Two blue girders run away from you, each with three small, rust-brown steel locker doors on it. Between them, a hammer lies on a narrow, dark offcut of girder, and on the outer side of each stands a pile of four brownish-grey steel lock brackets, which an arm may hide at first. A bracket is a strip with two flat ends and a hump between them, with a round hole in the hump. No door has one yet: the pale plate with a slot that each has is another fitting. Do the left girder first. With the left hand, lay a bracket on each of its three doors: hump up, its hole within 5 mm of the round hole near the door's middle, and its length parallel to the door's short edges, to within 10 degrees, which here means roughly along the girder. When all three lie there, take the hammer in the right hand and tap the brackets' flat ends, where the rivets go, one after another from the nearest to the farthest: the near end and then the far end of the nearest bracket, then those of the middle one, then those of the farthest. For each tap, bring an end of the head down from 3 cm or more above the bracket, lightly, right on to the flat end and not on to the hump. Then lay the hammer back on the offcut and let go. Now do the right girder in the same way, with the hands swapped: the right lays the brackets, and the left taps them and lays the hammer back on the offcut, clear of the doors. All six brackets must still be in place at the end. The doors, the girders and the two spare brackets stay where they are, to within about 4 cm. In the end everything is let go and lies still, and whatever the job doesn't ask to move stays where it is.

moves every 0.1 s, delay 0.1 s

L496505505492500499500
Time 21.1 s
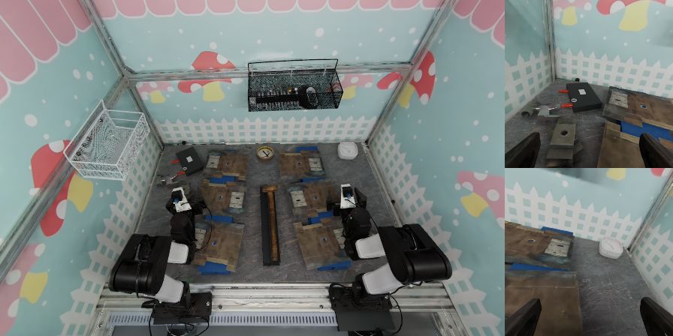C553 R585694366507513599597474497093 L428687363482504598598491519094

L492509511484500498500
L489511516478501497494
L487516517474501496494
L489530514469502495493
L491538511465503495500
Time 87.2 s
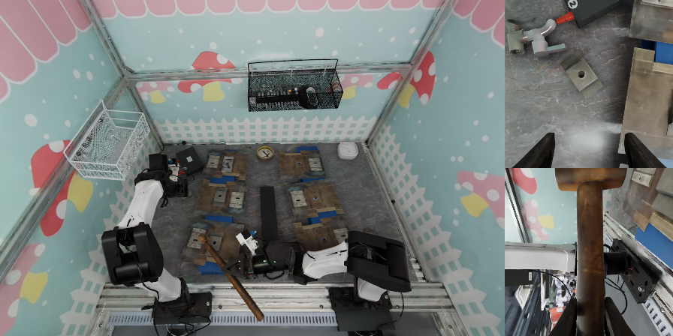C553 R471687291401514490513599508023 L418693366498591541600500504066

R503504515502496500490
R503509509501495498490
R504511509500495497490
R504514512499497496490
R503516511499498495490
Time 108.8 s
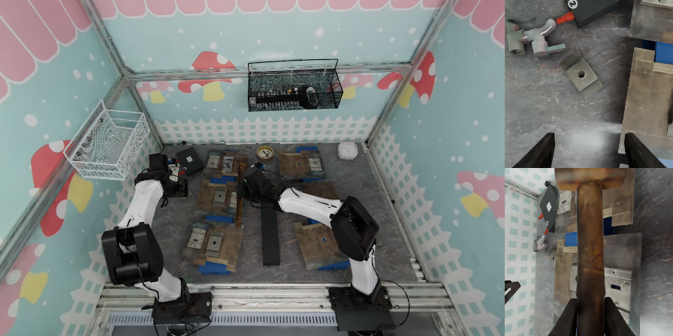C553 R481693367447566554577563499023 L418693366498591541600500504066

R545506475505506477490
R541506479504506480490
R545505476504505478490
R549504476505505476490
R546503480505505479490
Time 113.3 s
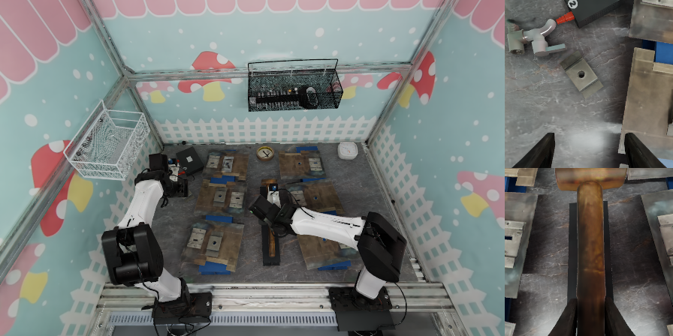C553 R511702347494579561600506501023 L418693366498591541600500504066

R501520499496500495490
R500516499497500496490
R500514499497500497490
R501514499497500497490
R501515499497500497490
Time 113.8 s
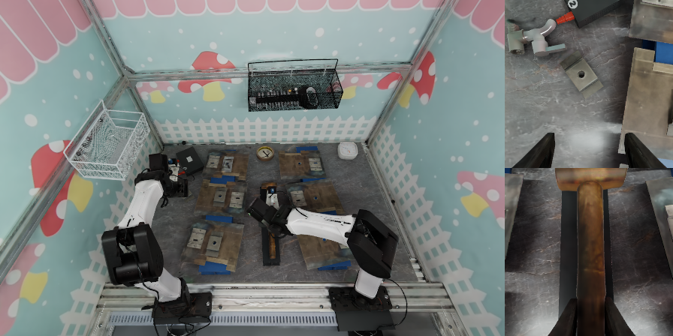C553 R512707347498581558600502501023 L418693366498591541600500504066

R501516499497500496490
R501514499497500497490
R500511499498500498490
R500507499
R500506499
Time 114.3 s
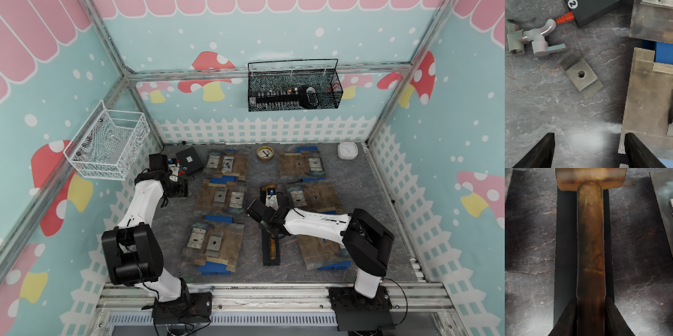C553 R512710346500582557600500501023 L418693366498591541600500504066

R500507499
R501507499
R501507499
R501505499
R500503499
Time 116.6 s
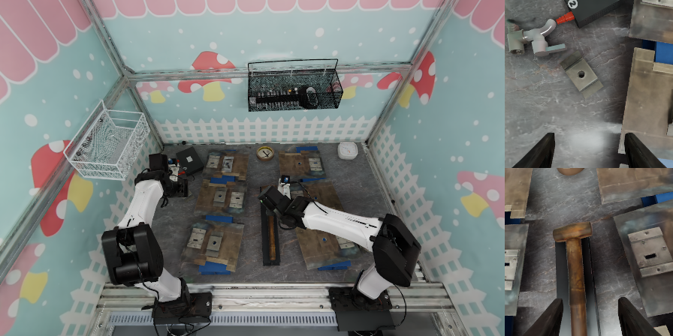C553 R521695353497577563599512490051 L418693366498591541600500504066

R535506500496510501500
R538502500497511502500
R544501501497513503500
R534501499497511502500
R533503496496511503505
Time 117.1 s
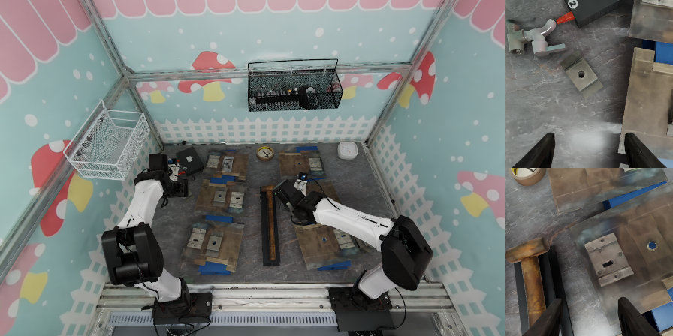C553 R537695356508579561596511474051 L418693366498591541600500504066

R535504494496512503505
R544504494496514503500
R535503494497511503500
R533504492497511503500
R535505489496512503500
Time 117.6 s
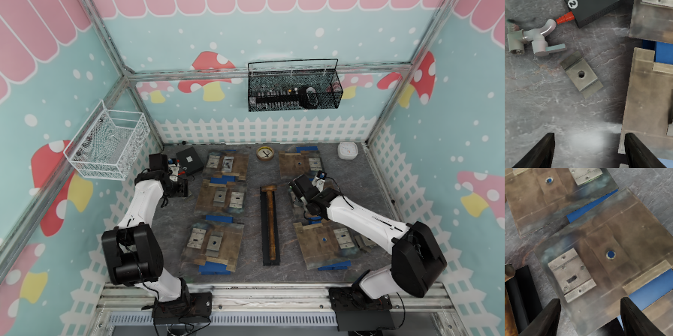C553 R551695356516580558590512459055 L418693366498591541600500504066

R542506488496514504500
R533504489497511503500
R531505487497511503505
R532506485496512504505
R540507482496515504500
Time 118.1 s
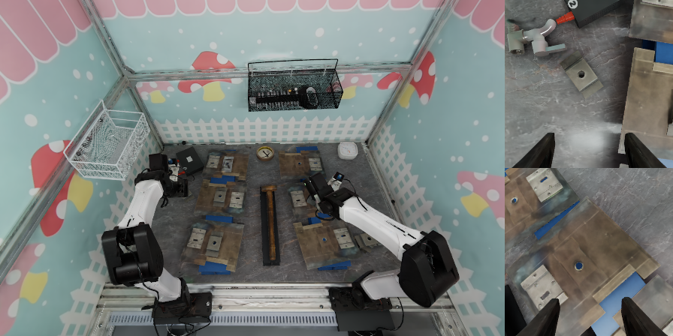C553 R564694355523581554583513445059 L418693366498591541600500504066

R545507479496517504500
R542508476496517504500
R538509476496516504500
R537510473496517505505
R536510471497517505505
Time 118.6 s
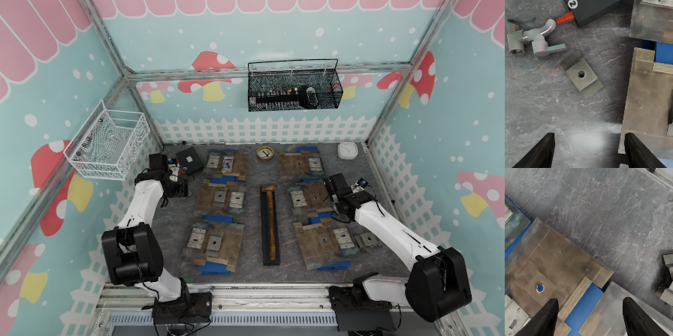C553 R582694349532582547568515428061 L418693366498591541600500504066

R533510471497516505500
R531514470495516504500
R529519468493517504500
R524521470492515504500
R522523467491515504505
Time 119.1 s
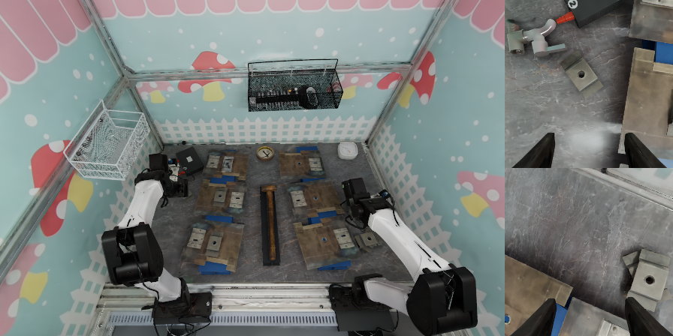C553 R596697340539584536549514414064 L418693366498591541600500504066

R519523468491514504505
R518523469491514504500
R511518476492510504500
R507515478493508504500
R504515479493507504500
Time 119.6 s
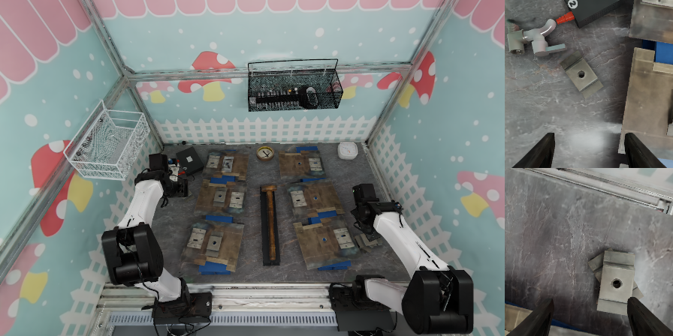C553 R604702331543588523534508406068 L418693366498591541600500504066

R504517478493507504500
R503516479493507504500
R503515481494506503500
R502513483494505503500
R502514483494505503500
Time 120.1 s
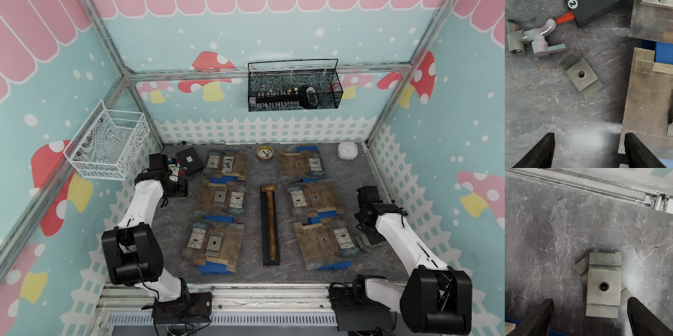C553 R607704327543589517527505404068 L418693366498591541600500504066

R501513483494505503500
R501514483494505503500
R499513485494504503500
R498511487495503503500
R497510488495502503500
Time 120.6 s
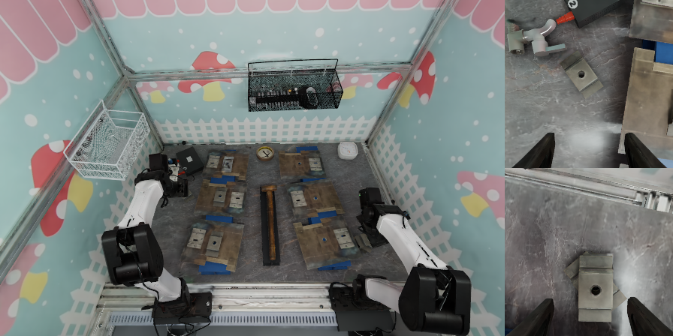C553 R609706325543589513523503403068 L418693366498591541600500504066

R497510489495502503500
R497509489496502503500
R497509489496502503500
R497508491496501503500
R498505494497501502500
R499502497
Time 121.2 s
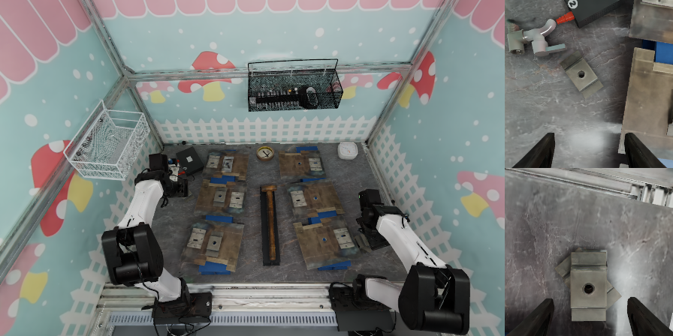C553 R608708323541591509521500402068 L418693366498591541600500504066

hold
hold
hold
hold
R501508502
R501514503
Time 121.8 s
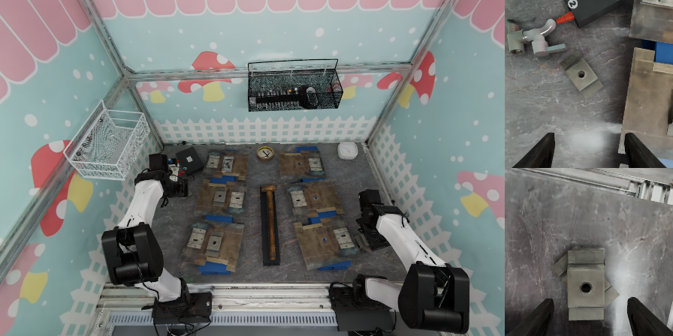C553 R608708322541591508521499402069 L418693366498591541600500504066

R502517504
R502514508
R502509510504499499500
R501508510504499499500
R501508508504499499500
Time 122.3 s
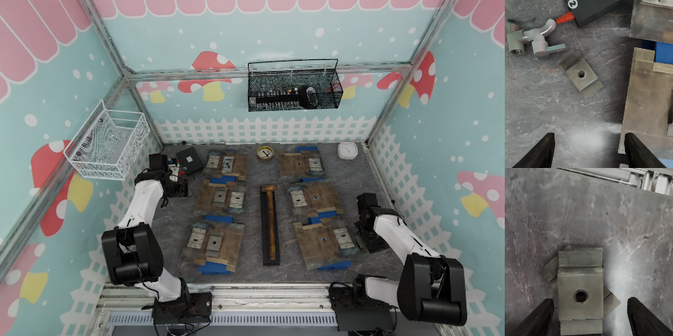C553 R608714321540591505520497402069 L418693366498591541600500504066

R501508508503499499500
R501508507503499499500
R501507508503499499500
R501504507503499499500
R501501507503499499500
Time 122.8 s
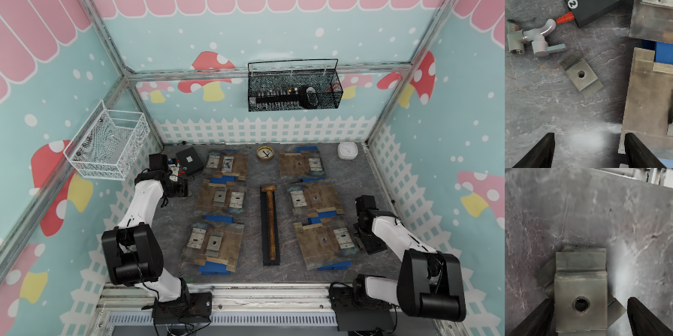C553 R608718321541591506520497402069 L418693366498591541600500504066

R501499507503499500500
R500499506
R500499505
R500499505
R500499505
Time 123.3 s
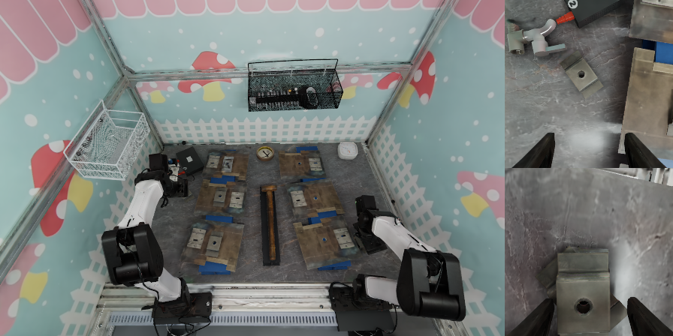C553 R608718322540591507520498402069 L418693366498591541600500504066

R500499503
R500500502
hold
hold
hold
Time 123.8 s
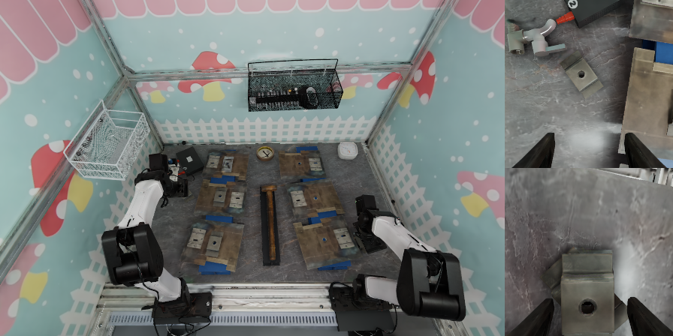C553 R608718323540591508521500402069 L418693366498591541600500504066

hold
R500500499500500500474
R500500500500500500474
R500500500500500500485
hold
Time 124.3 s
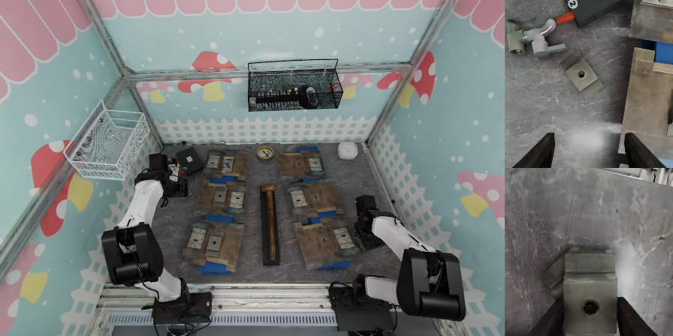C553 R608718323540591508521499402047 L418693366498591541600500504066

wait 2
R500488500500500500506
R500477500
R498454501
R496436501
R491447497499493499500
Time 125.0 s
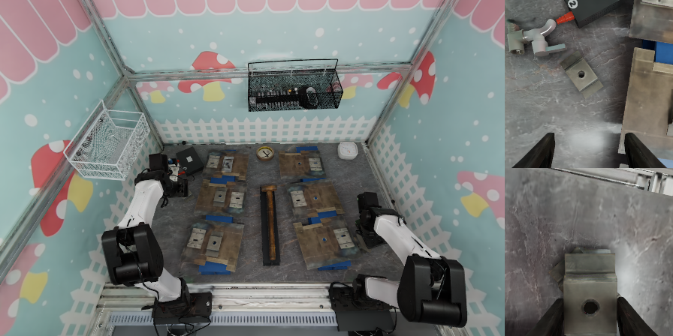C553 R608710324540591510521501402047 L418693366498591541600500504066

R488467490497485499500
R485489484493479499500
R485495487494475499500
R483500490495473499500
R481502493497472499500
